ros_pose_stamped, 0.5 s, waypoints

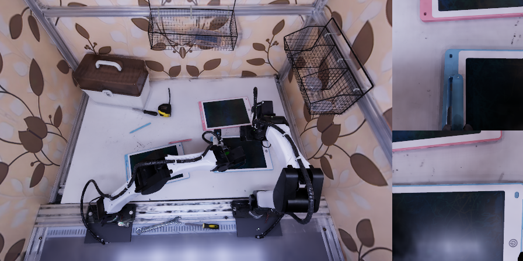R 298 -316 111, 33 -1 -95, -1 -100 1, 92. L 264 -151 44, 66 1 -76, 2 -100 0, 7. Camera -117 -44 930, 48 -2 -88, -3 -100 0
right_pose: {position: {x: 0.2984, y: -0.3163, z: 0.1110}, orientation: {x: 0.986, y: -0.005, z: 0.166, w: 0.004}}
right_gripper: {position: 0.0922}
left_pose: {position: {x: 0.2642, y: -0.1509, z: 0.0443}, orientation: {x: -0.937, y: -0.012, z: -0.350, w: 0.004}}
left_gripper: {position: 0.0075}

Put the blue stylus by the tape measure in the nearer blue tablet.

right_pose: {position: {x: 0.2979, y: -0.3167, z: 0.1110}, orientation: {x: 0.986, y: -0.005, z: 0.166, w: 0.004}}
left_pose: {position: {x: 0.2651, y: -0.1468, z: 0.0196}, orientation: {x: -0.941, y: -0.003, z: -0.338, w: 0.016}}
left_gripper: {position: 0.0000}
